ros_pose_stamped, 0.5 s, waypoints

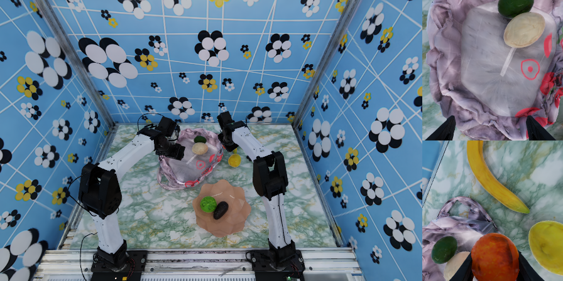R 506 -137 102, 43 -2 -90, -74 -58 -34, 43. L 421 124 137, 34 -16 -93, -30 -95 5, 80. Camera -116 -48 888, 64 0 -77, 0 -100 0
right_pose: {position: {x: 0.5064, y: -0.1365, z: 0.1025}, orientation: {x: -0.866, y: 0.449, z: -0.199, w: 0.094}}
right_gripper: {position: 0.0434}
left_pose: {position: {x: 0.4206, y: 0.1242, z: 0.1365}, orientation: {x: 0.971, y: -0.143, z: 0.184, w: 0.054}}
left_gripper: {position: 0.0796}

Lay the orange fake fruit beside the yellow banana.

right_pose: {position: {x: 0.5461, y: -0.2253, z: 0.1096}, orientation: {x: -0.946, y: 0.211, z: -0.176, w: 0.173}}
right_gripper: {position: 0.0000}
left_pose: {position: {x: 0.4870, y: 0.0684, z: 0.1343}, orientation: {x: 0.953, y: -0.070, z: 0.272, w: 0.115}}
left_gripper: {position: 0.0797}
